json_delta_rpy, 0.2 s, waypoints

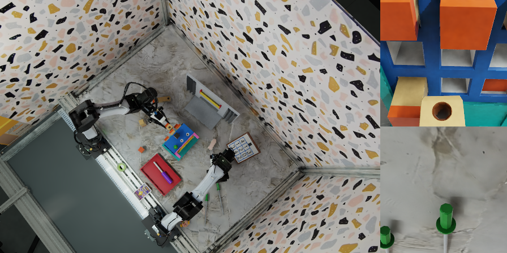R 358 -313 77, -22 -36 -91, 87 -50 -1, 35. L 343 83 132, 14 -93 -34, -99 -16 2, 25. Camera 289 -169 1508, 10 12 -99, 76 -65 0

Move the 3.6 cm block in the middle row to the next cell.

{"right": {"position": {"x": 0.1, "y": 0.1, "z": -0.1}, "rotation": {"roll": -0.1, "pitch": 0.0, "yaw": 0.0}, "grip": 0.39}, "left": {"position": {"x": -5.7, "y": 17.0, "z": 22.6}, "rotation": {"roll": 1.1, "pitch": 0.6, "yaw": -0.6}, "grip": 0.00}}
